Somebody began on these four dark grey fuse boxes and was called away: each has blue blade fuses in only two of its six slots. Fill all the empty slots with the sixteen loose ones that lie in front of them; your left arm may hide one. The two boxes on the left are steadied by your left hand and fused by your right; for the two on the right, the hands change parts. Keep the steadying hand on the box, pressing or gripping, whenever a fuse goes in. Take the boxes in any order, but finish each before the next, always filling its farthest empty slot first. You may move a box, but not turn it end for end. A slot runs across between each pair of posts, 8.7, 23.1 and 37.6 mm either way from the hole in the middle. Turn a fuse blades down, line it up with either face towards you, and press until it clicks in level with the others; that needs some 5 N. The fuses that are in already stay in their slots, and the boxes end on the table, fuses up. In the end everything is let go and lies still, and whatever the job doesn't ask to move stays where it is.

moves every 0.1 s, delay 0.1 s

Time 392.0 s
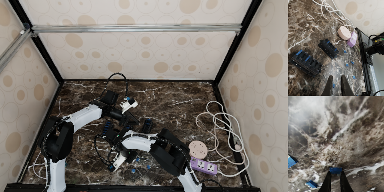C552 R477730328502600500426502567016 L490700363588544485516441420014

R507496495498500497500
R507492495498500497500
R507488496499501497500 L498498502
R507483497499503497500 L496496504
R508478504503511500500 L485490512
R507473512508520504500 L474484520
R507467523516535510500 L462480526
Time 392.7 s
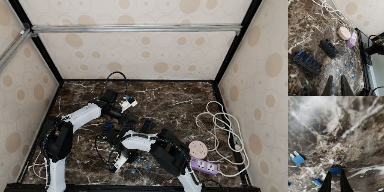C552 R480730327507600498428506569016 L488697365588545486517442420014

R509461533522548515500 L457481524
R505455543527558522500 L461484515497503499500
R501452549530563527500 L467487507495505499500
R500453551530566532500 L476490499494505498500
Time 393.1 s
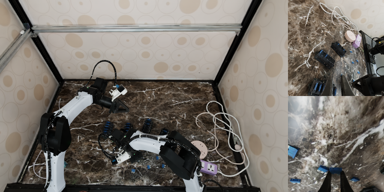C552 R488725331504599512461491592016 L475690378588547491520447418014

R501453551530567536500 L481492496494505498500
R501452552529567540500 L488497491494504498500
R500449554530567544500 L494498491495503497500
R499446555530566549500 L503503488495502497500
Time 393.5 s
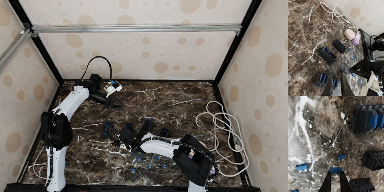C552 R494720339498594535523467591016 L469687380587548488519446418014

R500444555531565552500 L509505487496502496500
R500445551529558552500 L518511482496501496500
R498445547528551550500 L524509479498501496500
R495449538524538541500 L536505473501501495500
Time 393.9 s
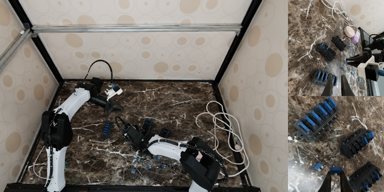C552 R498716348496583556577467554016 L470694377587548485519441422014

R492451531520527533500 L543500473504501495500
R490455524517517525500 L543501476505500495500
R491458520514511519500 L540503481506499495500
R492461517513508516500 L528501490505498496500
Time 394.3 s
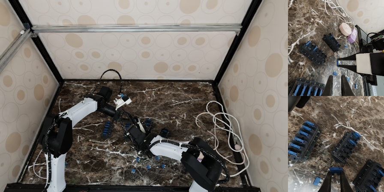C552 R498714353495576565593479531016 L482700365587547482517439423014

R492462516512506514500 L518497497505497497500
R492462516512505513500 L509490504506497497500
R492462516512505513500 L505488503505498497500
R493465514510504512500 L502488501504499498500
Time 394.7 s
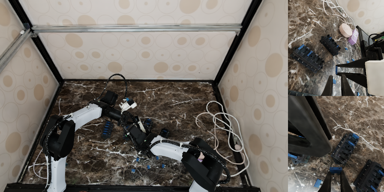C552 R498712354494574567594482528016 L488703364587546484517439422014

R493475511508503509500 L501489499503500498500
R495486507504501505500 L500490498503500498500
R495494504 L500489498503500498500
R496497502 L500490498503500499500
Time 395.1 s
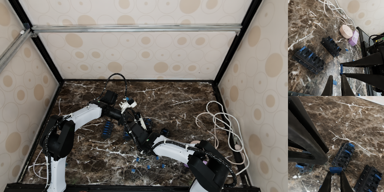C552 R497705356491568573596488524016 L488702364588545485517440422014

R497498501 L500493498
R498499501 L501498499
L501503499
L500504499
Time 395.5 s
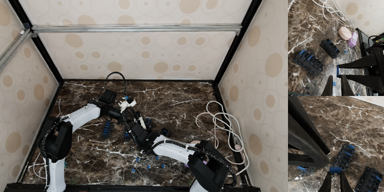C552 R496704357490567573597489524016 L488699364588545486517442420014

R500502499 L500503499
R500503499 L501503499
R500503499 L501503499
R500503499 L501502499
R500503499 L500502500
R500502499 L499502500
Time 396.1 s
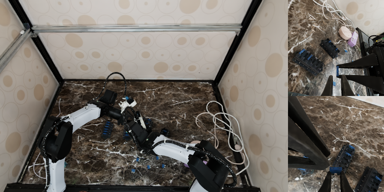C552 R496704357490567573597489524016 L488699364588545486517442420014

R500502499 L499502500
R500502499 L503503500
R500502499 L506504500
R500502499 L511505499
R500502499 L516507498500499499500
R500502499 L515510498
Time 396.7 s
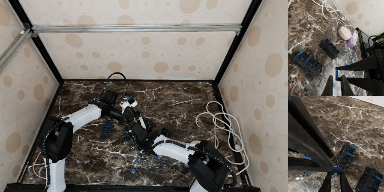C552 R496704357489567573597489524016 L490699363588545486516443420014

R500502499 L512512499
R500502499 L508508502
L505508502
L503507502
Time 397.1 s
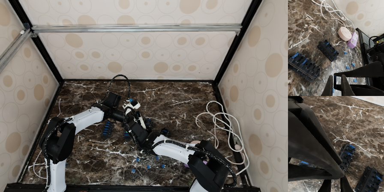C552 R496704357490568573596489524016 L494701362589544486516442420013

L502507502
L502506501
L502506501
L501506501
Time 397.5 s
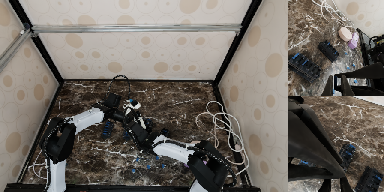C552 R496705357490568573596489524016 L494701362589544487517443420013

L501505501
L501505501
L501505501
L500505501
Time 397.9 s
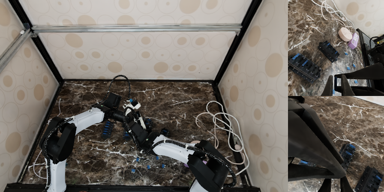C552 R496705357490568573596489524016 L494702362589544487517443420013

L500504500
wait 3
L500502499
L500503498
L500503498
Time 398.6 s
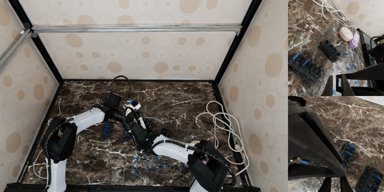C552 R496705357490568573596489524016 L494703362589544487517443420013

L500503498
L500502498
L500502498
L500502498
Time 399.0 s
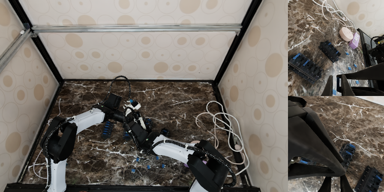C552 R496705357490568573596489524016 L494703362589544487517443420013

L500502498
L500502498
L500502498
L500502498
L500502498
L500502498
L500502498
L500502498
L500502498499500500495
L500502498499500500495
L500501499499501500494
R500498501 L500500500500500500495
R500498501 L500500501500500501495
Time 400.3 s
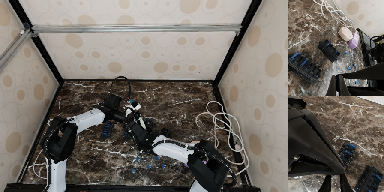C552 R496705357490568572596488524016 L494703362589544487517442420004

R500498501
R499498501
R499498501
R499498501 L500499502501500500504
R500498501
R500498501
R499498501
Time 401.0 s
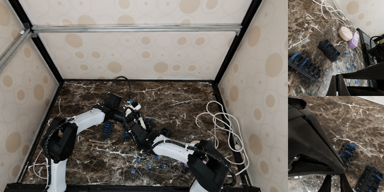C552 R496705357490568572596488524016 L494703362589544487516442420004

R499498501
R499498501
R500498501
R500498501
hold
R499498501
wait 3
R499498501501500500540
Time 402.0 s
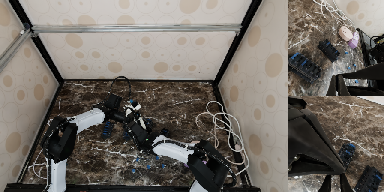C552 R496705357490568572596488524016 L494703362589544486516442420004

R499498500501500500540
R500500500500501500540
R501501499499501500522 L501496498
R502502499499501500513 L501496498
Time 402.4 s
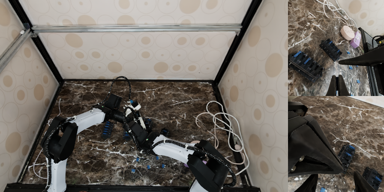C552 R496704357490567574596488524067 L494704362588546488519443420004

R501502498 L501496498
R501503498 L501496498
R501503498 L501496498
R502502498 L501496498
R502503495 L501495498
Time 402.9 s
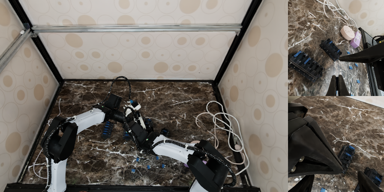C552 R496704357490567574597488524075 L494704362588546488519443420004

R503503492 L500494499
R505506489498502499500 L498492505501502499500
R507510486498504500500 L495491510503502500500
R511523489497515501500 L490493526511505502500
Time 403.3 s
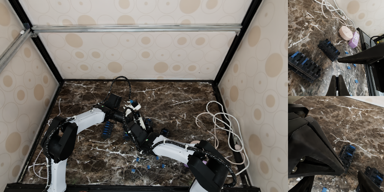C552 R495704357490566574597491522075 L494703362588544486516441421004

R514537492496524502500 L485497539519508503500
R516552498497532502500 L488505546528513506500
R518560503498536502500 L491514543533517508500
R518551504500531502500 L507525524535521511500
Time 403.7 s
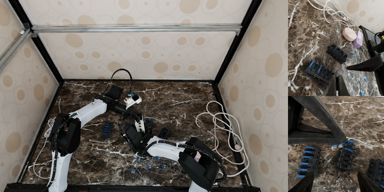C552 R495711357502565576600498499075 L494701374587547486509456411004

R519539504502524501500 L519532509536522513500
R518527504501515499500 L524534494529519512500
R516522504499508496500 L526530489525517510500
R514522505498504495500 L513523494518510508500
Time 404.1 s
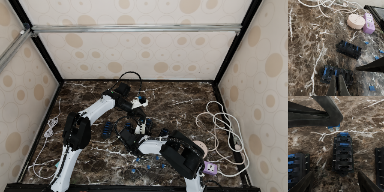C552 R497721359515563576597504477075 L501708376580557482491483402004

R514523506497502494500 L502517504514504505500
R513524505496501493500 L495512508510500504500
R511521502495499492500 L493511507507499504500
R511518499495499492500 L492507506505499504500
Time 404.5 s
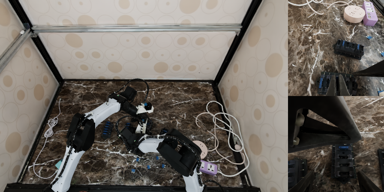C552 R497723362517562577596506473075 L505713374578560483484492402004

R511515499495499493500 L493503506505499503500
R511515498495499493500 L493503504504500503500
R511515497495499493500 L493503504504500503500
R511515497495499492500 L493503503504500503500
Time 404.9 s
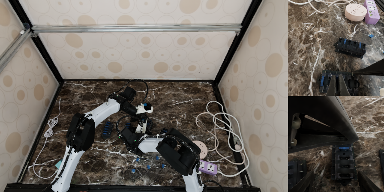C552 R498724363517562577596506473075 L505714375578561484484494401004

R511514496495499493500 L494502503503499503500
R509512496496499494500 L496501501
R507508496497500496500 L498497501
R503506494497499497500 L500493503
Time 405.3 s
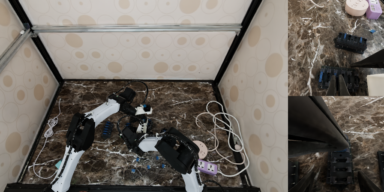C552 R500726363520563575596502473075 L503716375576564484485494401004

R502505493497499498500 L501491503
R501504494 L501491503
R501503495 L501491503
R500502497 L501491502
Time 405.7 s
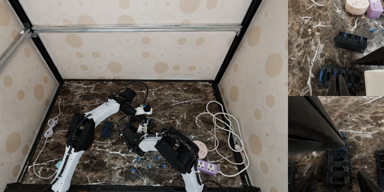C552 R501727363521563574596499473075 L502716375575564485485494401004

R499501498 L501493502
R498500499 L501496502
R498500499 L501499502
hold
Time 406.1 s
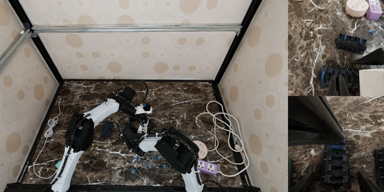C552 R501727362521564574596498473075 L503714375576564486485496401004

hold
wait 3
R499499500501500500494 L501501500
R499499500501500500494 L501502500
R499499501501500500489 L501502499
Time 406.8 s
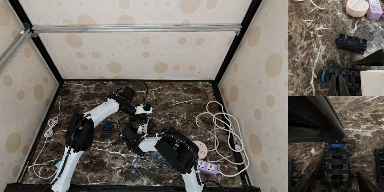C552 R501727362521564574597498474071 L503714375576564486485496401004

R500499501501500500489 L500503499
R501499502501501500489 L500504498
R501499502501501500489 L500505497499501500500
R500496500501500501489 L499505496
